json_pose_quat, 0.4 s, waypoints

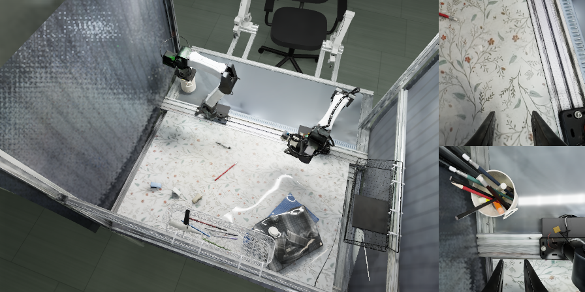R -67 -469 217, -33 -9 -94, 4 99 -11, 24. L 136 168 125, -10 -56 -82, -98 17 0, 38. Camera 866 33 1448, -43 -14 -89, -32 95 0
{"right": {"position": [-0.067, -0.469, 0.217], "rotation": [0.168, -0.028, -0.984, 0.053], "gripper": 0.024}, "left": {"position": [0.136, 0.168, 0.125], "rotation": [0.229, 0.614, -0.731, 0.191], "gripper": 0.038}}

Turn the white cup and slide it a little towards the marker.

{"right": {"position": [-0.119, -0.481, 0.200], "rotation": [0.144, -0.164, -0.976, 0.004]}, "left": {"rotation": [0.230, 0.613, -0.731, 0.191]}}
